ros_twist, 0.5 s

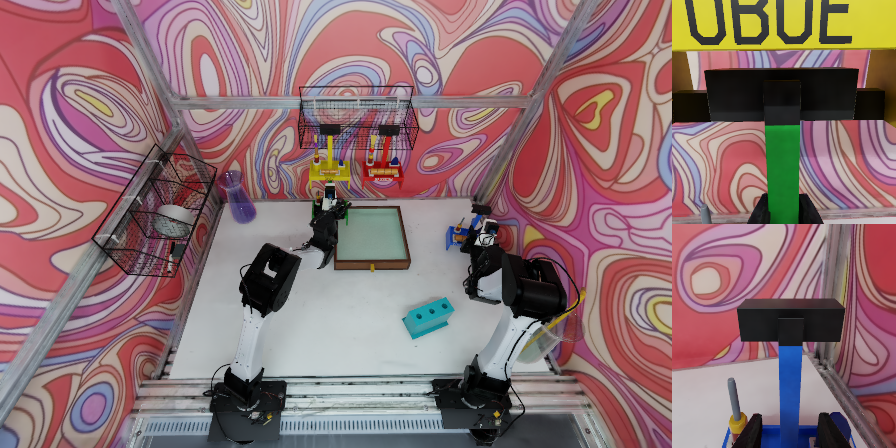R 471 -428 135, 97 -23 0, -23 -97 0, 33. L 572 79 220, 99 -1 13, 0 -100 -3, 14. Camera -122 58 885, 64 0 -77, -1 -100 -1

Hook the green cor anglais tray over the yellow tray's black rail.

right_twist: {linear: {x: 0.000, y: 0.000, z: 0.000}, angular: {x: 0.00, y: 0.00, z: 0.00}}
right_gripper: {position: 0.033}
left_twist: {linear: {x: 0.023, y: 0.001, z: -0.001}, angular: {x: 0.00, y: 0.00, z: -0.01}}
left_gripper: {position: 0.000}
